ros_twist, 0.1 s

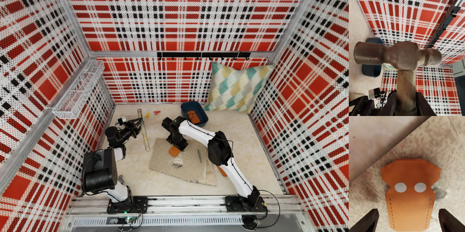R 325 45 41, -1 -1 -100, -64 -76 1, 76. L 394 258 222, 76 -65 2, 4 7 100, 21. Camera -123 75 884, 64 -1 -76, -1 -100 1

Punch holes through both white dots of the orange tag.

right_twist: {linear: {x: -0.041, y: -0.141, z: 0.021}, angular: {x: -0.03, y: -0.18, z: 0.86}}
right_gripper: {position: 0.076}
left_twist: {linear: {x: 0.000, y: 0.000, z: 0.000}, angular: {x: 0.00, y: 0.00, z: 0.00}}
left_gripper: {position: 0.000}
